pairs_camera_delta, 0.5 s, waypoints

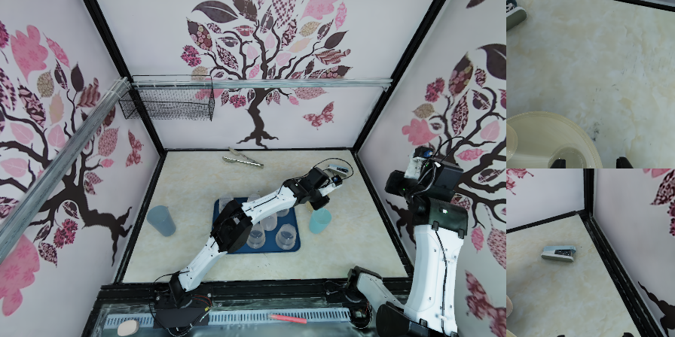R 463 28 658, 28 -29 92, 94 26 -20, 30. L 298 121 863, 68 21 70, 34 76 -56, 29. Camera 878, 1 -65 -76

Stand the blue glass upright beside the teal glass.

R: position x=+0 y=+0 z=-1 rotation rx=+0.0 ry=+0.0 rz=+0.2 grip=-1 | L: position x=-70 y=-38 z=-67 rotation rx=-0.9 ry=-1.2 rz=+0.4 grip=+1
